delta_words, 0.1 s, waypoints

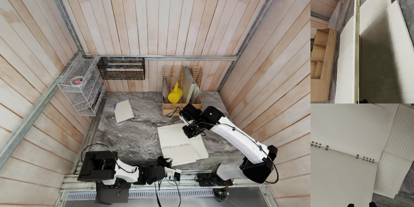R 197 654 321, -6 98 21, 88 -4 46, 16. L 105 800 215, 72 36 59, 3 83 -55, 2. Camera 884, 1 77 63, 100 -1 0

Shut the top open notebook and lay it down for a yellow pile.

R right 3 up 68 near 19 tipaway 11 cw 10 tipleft 7 close 1 L right 7 up 20 away 4 ccw 1 tipright 3 close 2
